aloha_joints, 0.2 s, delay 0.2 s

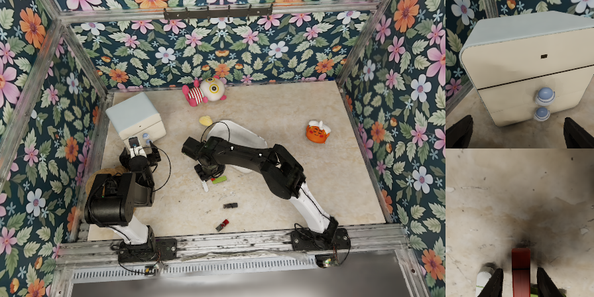R joints 56 131 106 -57 4 27, 275 81 20, 11 6 -99, 49 -87 0, 32. L joints -1 93 14 65 -18 -1, 371 351 101, 93 29 -23, 28 -96 -8, 92. Camera -151 41 994, 49 -2 -87, -6 -100 -1
[-0.009, 1.624, 0.252, 1.141, -0.314, -0.016, 1.00, 0.983, 2.290, 1.856, -0.990, 0.070, 0.475, 0.35]

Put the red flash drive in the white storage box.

[-0.009, 1.624, 0.252, 1.141, -0.314, -0.016, 1.00, 0.985, 2.293, 1.830, -0.972, 0.067, 0.477, 0.35]
